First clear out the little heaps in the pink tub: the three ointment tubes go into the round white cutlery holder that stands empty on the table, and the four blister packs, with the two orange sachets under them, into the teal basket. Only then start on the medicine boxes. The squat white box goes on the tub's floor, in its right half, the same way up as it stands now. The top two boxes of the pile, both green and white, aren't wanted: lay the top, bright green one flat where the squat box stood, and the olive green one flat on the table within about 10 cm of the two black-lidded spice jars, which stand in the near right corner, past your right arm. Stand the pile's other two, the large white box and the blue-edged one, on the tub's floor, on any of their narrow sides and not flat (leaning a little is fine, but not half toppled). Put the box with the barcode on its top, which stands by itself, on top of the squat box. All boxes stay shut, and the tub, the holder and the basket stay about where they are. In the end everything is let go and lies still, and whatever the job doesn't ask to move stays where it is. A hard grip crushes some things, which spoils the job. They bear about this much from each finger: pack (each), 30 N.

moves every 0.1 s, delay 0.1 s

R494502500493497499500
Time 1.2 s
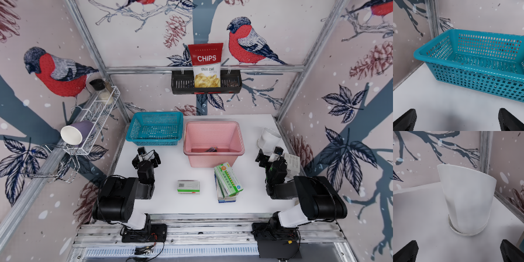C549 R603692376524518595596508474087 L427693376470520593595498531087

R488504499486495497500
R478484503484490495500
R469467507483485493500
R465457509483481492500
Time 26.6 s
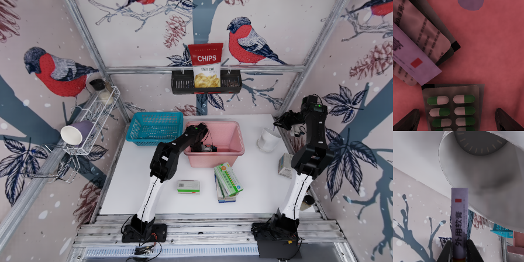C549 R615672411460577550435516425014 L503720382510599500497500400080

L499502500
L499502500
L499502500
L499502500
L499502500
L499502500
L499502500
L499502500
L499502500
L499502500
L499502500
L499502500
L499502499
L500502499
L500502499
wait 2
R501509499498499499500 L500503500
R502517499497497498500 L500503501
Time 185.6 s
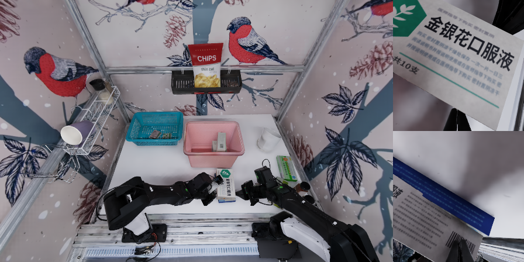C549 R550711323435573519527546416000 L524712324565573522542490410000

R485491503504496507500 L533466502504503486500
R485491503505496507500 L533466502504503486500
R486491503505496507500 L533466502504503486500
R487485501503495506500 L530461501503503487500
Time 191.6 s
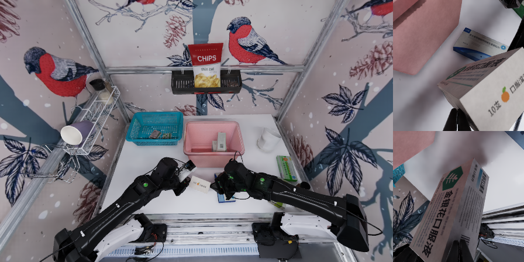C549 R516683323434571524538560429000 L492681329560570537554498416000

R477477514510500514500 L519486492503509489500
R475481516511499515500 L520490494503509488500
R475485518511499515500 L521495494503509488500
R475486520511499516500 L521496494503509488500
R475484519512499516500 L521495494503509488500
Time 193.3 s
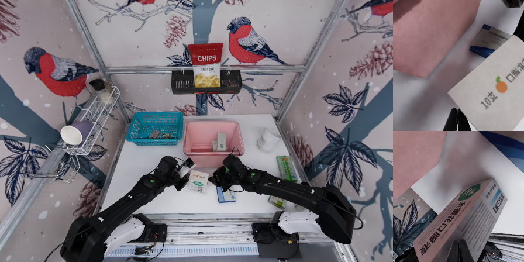C549 R515694336433569527535562430000 L491691340559569543557502418000

R483481516508497508500 L520490492497513492500
R483481514508497508500 L520489491497513493500
R484482515508498508500 L520490492497512493500
R484482515508498508500 L519491492497511493500
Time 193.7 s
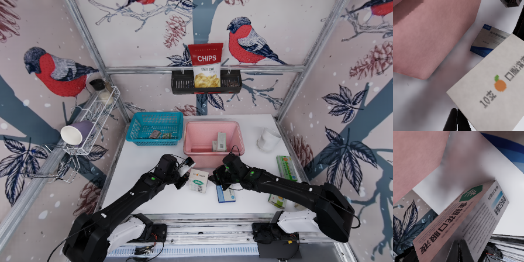C549 R515694337432569526535562429000 L491692342560569541556501417000

R484482515508498507500 L519491491497511493500
R484483513508498507500 L519490489497511493500
R484483511509498507500 L519490487497511493500
R484483511508498507500 L518490486497510493500
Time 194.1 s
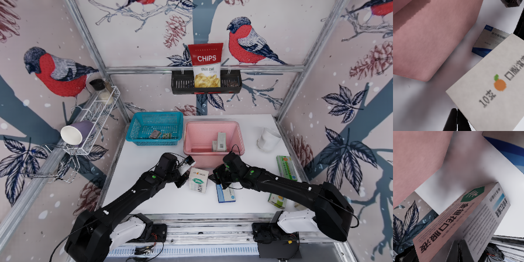C549 R515694339432569527535562429000 L491692343560569541556501417000

R484483511508498507500 L518490486497510493500
R484483511508498507500 L518490486497510493500
R484483510508498507500 L518490486497510493500
R484483511508498507500 L518490486497510493500
R484483511508498507500 L518490486497510493500
R484479510508497507500 L518487485497511493500
R484476510508497507500 L518483484496511493500
R483472512508497507500 L519479486497511493500
R482469515508497508500 L519475488498511492500
R482470517509498509500 L519475492499510492500
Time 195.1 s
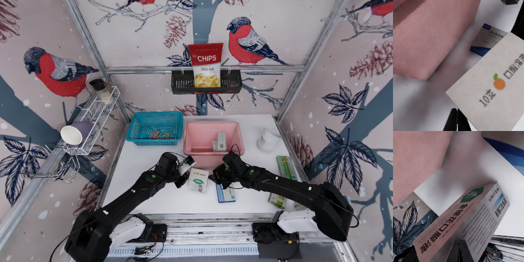C549 R516693339433570526536561429000 L491692342560570539555500416000

R481471518509498509500 L519477495500510492500
R482476515509498509500 L518482496500509492500
R482479514509498509500 L517485497500508492500
R483480512510498509500 L516485496501508492500
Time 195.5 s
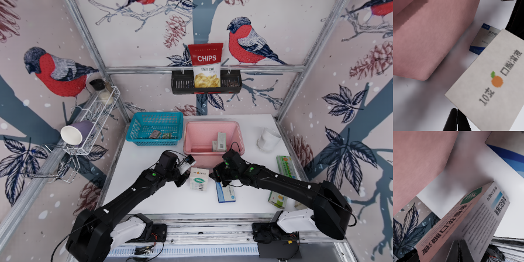C549 R516693341434571527536560429000 L491691342560571537554499416000

R484482511509498509500 L515486497501507493500
R485484511509498508500 L514488497501507493500
R486487510509498508500 L514490497501506493500
R485488509509498508500 L513489497501506493500
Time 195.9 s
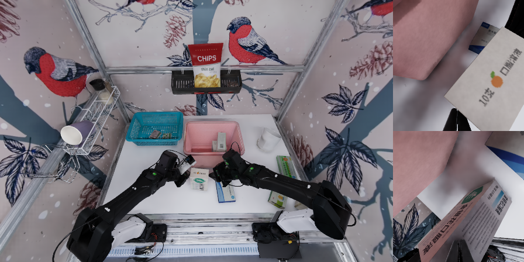C549 R516693341434571527536560429000 L491692343560571536554498416000

R485488509509498508500 L513489497501506494500
R486487508508498507500 L513489496501506494500
R486487507508498507500 L514489496501506494500
R486487507508498507500 L514489496501506494500
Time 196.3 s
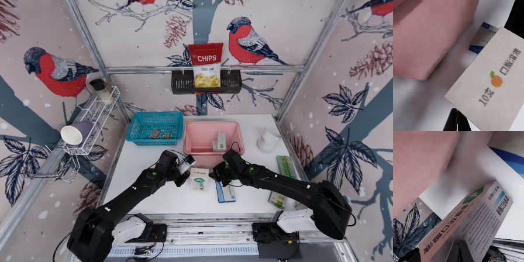C549 R516693341434570528535561429000 L491692343560571536554498416000

R486487507508498507500 L514489496501506494500
R486487507507498507500 L513489496501506494500
R486487507507497507500 L513489496501506494500
R486487506507497507500 L513489496501506494500
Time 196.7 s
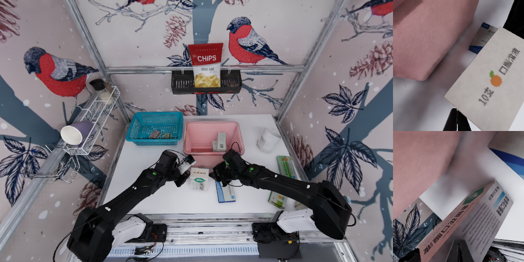C549 R516693342434570528535562429000 L491692343560571536554497416000

R489490505506499505500 L510492496501505495500
R493493504506500503500 L506495496500504497500
R496496502505501502500 L504497497499503498500
R497497500505501502500 L501499497
R500498499504501501500 L499500497498502500500
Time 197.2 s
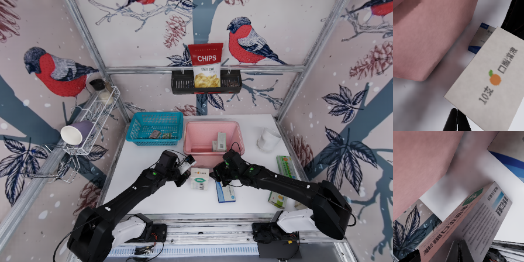C549 R517694342435570529535562430000 L491692343561571536553497415000

R502500498503501501500 L496501498
R507499497502500501500 L491501496
R512498497 L486501494497502501500
R520495496502499500500 L476500492496500502500
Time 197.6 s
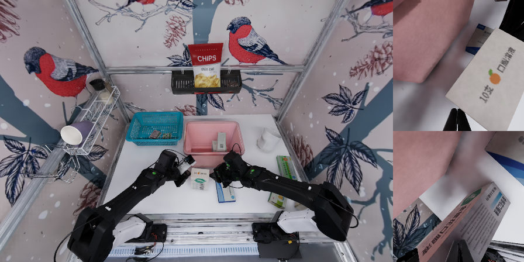C549 R517694341434569530535563430000 L491692342563570534550496414000

R526494496 L468499491495498504500
R531502492502496496500 L471501485495497509500
R532512487502492493500 L479504479494498513500
R534523484501490491500 L490506472494498515500
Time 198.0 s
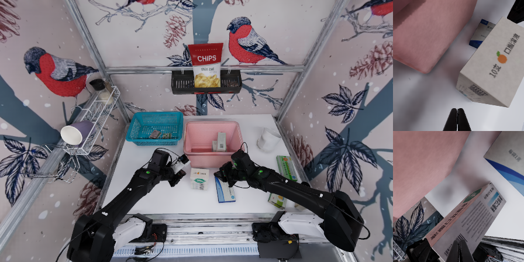C549 R524690341433567532534566433000 L485691341562571533551495414000

R537528483501489490500 L495507469494496517500
R538530483501490490500 L501509467495495516500
R538529483501490490500 L504511469494492515500
R536528482501490491500 L510511477496490512500
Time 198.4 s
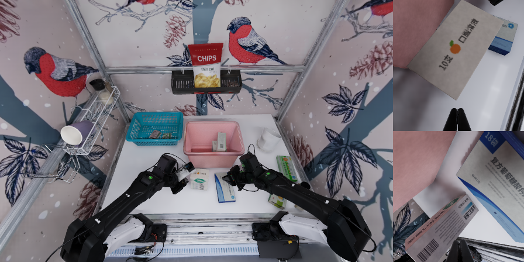C549 R535697338436572527544563436000 L489692330557578526545497411000

R536528480501491491500 L514512484498488510500
R535528477500491492500 L518513489500487508500
R534527475500491493500 L522513494501487506500
R532527474499491493500 L524512497503486504500
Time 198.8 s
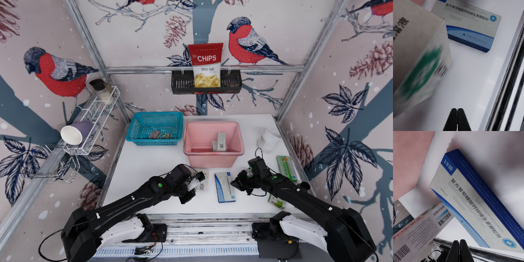C549 R546705334440576525551561439000 L499695320552582522543497410000

R530527473499491494500 L526512499504486502500
R525525474498492495500 L528513502504487500500
R521522476498493496500 L530514505503487499500
R515518479498494497500 L526517511503487498500
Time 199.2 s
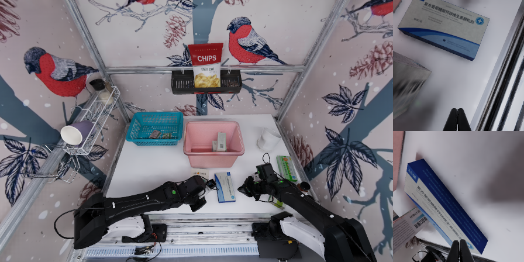C549 R555711328442578522557558442000 L510701314550584522544497410000

R511514482498495498500 L522516514503487498500
R507511485498496498500 L516510516504488497500
R506509487498497498500 L510509516503489498500
R506508488498498499500 L506509515503490499500
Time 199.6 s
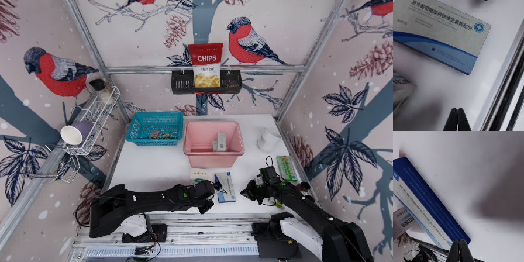C549 R558714325443579520560557444000 L517708315550583523549495413000

R506508489 L502511514502491501500
R504508490497500499500 L498512514502491502500
R502507490497499499500 L496511514502492502500
R502506491497499499500 L494510514502492502500
